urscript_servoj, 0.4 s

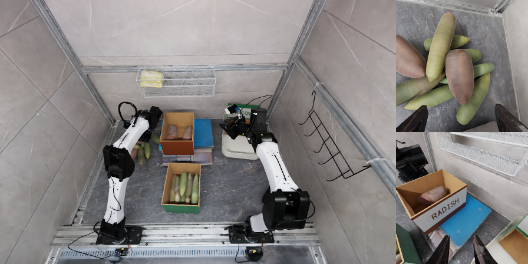R joints 0 85 77 -22 -42 -22, 421 -193 323, 65 67 -37, 72 -69 1, 30. L joints -16 135 131 -76 -37 -104, 503 267 152, 29 54 -79, 95 -7 30, 83. Camera -109 -72 913, 63 1 -78, -1 -100 -2
servoj([0.0026, 1.4760, 1.3404, -0.3840, -0.7260, -0.3795]) # right
rq_move(173) # right
servoj([-0.2726, 2.3628, 2.2821, -1.3242, -0.6378, -1.8069]) # left
rq_move(30) # left

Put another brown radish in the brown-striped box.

servoj([-0.2577, 2.3993, 2.3206, -1.2826, -0.5879, -1.9166]) # left
rq_move(27) # left
